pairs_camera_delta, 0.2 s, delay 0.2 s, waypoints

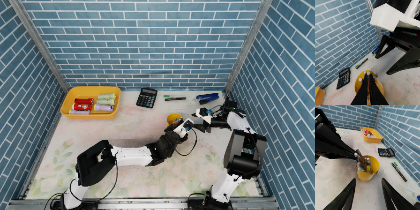R 184 80 868, -88 -1 48, 25 -87 43, 56. L 122 85 835, 46 -62 64, 77 63 6, 6. Camera 888, 0 -64 -77

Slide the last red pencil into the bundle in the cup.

R: position x=-1 y=+0 z=+0 rotation rx=-0.1 ry=+0.5 rz=-0.5 grip=+1 | L: position x=-2 y=+2 z=+6 rotation rx=+0.5 ry=-0.7 rz=+0.6 grip=-6
